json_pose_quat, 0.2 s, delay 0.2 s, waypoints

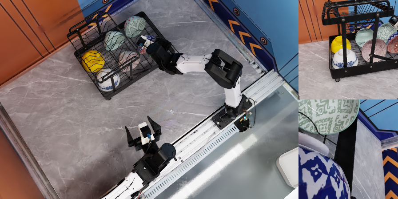R 476 -221 108, 80 -40 -45, 9 -66 75, 7. L 176 106 233, 97 -17 -15, -18 -98 -7, 93. Camera -53 215 1426, 23 -17 -96, -60 -80 0
{"right": {"position": [0.476, -0.221, 0.108], "rotation": [0.350, 0.822, 0.220, 0.392], "gripper": 0.007}, "left": {"position": [0.176, 0.106, 0.233], "rotation": [0.031, 0.753, -0.092, 0.651], "gripper": 0.093}}

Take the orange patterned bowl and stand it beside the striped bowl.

{"right": {"position": [0.460, -0.228, 0.096], "rotation": [0.354, 0.838, 0.246, 0.334], "gripper": 0.000}, "left": {"rotation": [0.025, 0.754, -0.088, 0.650]}}
